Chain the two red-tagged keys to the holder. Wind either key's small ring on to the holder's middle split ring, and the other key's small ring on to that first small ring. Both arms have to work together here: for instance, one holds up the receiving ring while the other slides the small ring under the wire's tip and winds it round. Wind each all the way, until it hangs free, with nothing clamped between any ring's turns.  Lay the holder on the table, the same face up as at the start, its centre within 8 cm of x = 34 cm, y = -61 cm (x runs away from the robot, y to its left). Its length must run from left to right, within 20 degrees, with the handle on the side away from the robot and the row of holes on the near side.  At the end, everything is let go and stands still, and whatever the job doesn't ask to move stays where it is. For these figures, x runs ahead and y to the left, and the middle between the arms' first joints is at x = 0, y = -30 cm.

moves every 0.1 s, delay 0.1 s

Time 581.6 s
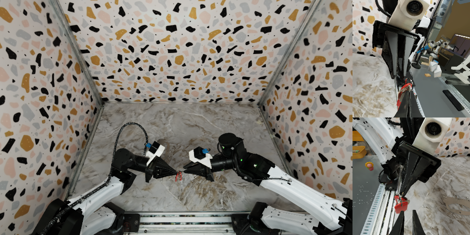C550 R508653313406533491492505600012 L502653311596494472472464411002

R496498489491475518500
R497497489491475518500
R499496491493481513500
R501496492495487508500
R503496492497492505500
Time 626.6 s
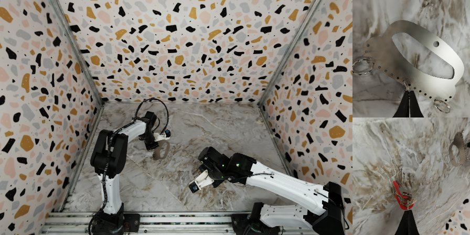C550 R532685323474591531447459574002 L472716373519598505536498407003

L518464496
L519459493
L515455487
L510449485
L504445484503498500498
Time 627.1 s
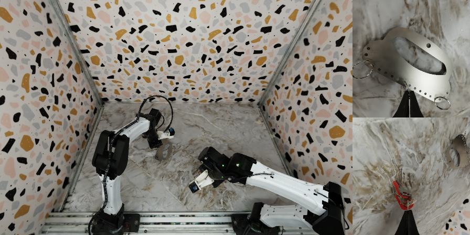C550 R532685323474591531447459574002 L478708370519598502534495406003

L501444482504498500498
L496447479503498500498
L493450477503498501498
L493459482502498501498
L495468487503499501498
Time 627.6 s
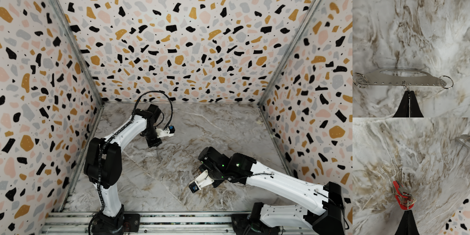C550 R532685323474591531447459574002 L477694363519598503535496407003

L498476494503499501498
L499481497503499501498
L499482499504499500498
L500482500505499500498
L500482500505499500498
